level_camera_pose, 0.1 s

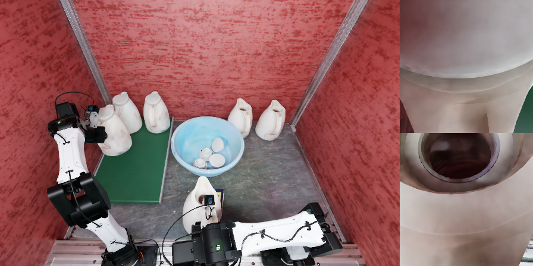R 38 664 182, -6 83 55, 100 4 5, 24. L -406 617 529, 2 80 60, 100 -2 -2, 24. Camera 867, 2 74 67, 100 -3 0
R510666295494583555600504505024 L398654382502580560600498498024

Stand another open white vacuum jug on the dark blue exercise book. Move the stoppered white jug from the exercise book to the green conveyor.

R510663298495578563600501507000 L399653382502579561600499498000
